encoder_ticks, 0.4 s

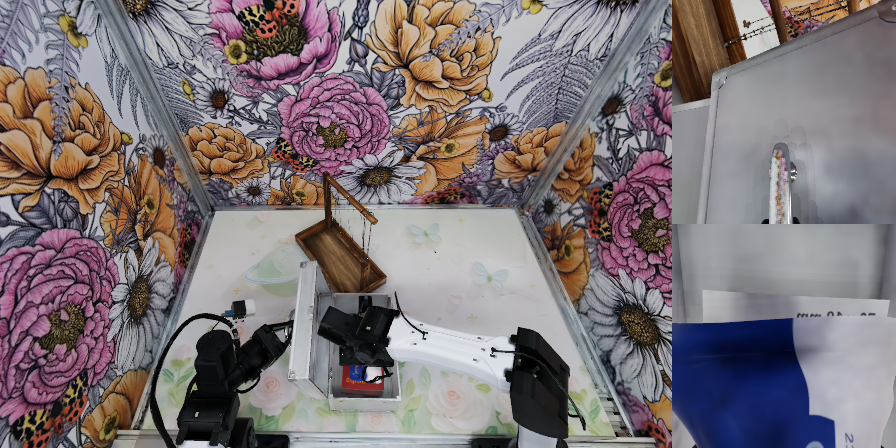R joints 65 111 88 -61 12 65, 194 33 99, 23 1 -97, -1 -100 -1, 72. L joints 0 23 18 -16 40 -58, 215 194 199, 71 -65 -27, -2 -40 92, 8. Camera -71 75 892, 64 3 -77, 2 -100 -3
2783,3312,3052,1357,2179,2783,72,2047,2311,2251,1872,2502,1387,8

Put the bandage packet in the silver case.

2790,3312,2989,1460,2190,2790,68,2047,2311,2251,1872,2502,1387,0
